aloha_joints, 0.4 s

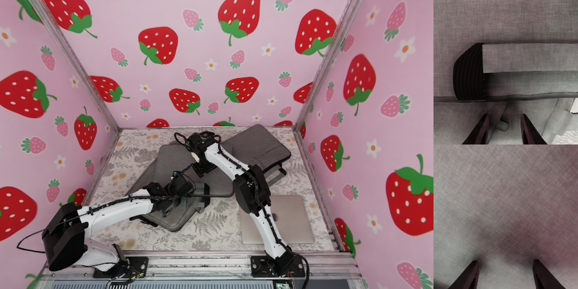R joints 38 130 117 -67 2 0, 388 -17 80, 15 9 -98, 59 -80 2, 61. L joints -49 88 57 -42 -18 -44, 247 98 78, 41 -1 -91, -5 -100 -1, 36. Camera -92 -88 879, 63 1 -78, 0 -100 -2
[-0.863, 1.537, 0.997, -0.740, -0.319, -0.767, 0.39, 0.662, 2.267, 2.041, -1.175, 0.033, 0.007, 0.66]

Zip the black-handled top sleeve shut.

[-0.870, 1.555, 0.993, -0.730, -0.361, -0.784, 0.39, 0.665, 2.249, 1.970, -1.120, 0.012, -0.014, 0.67]
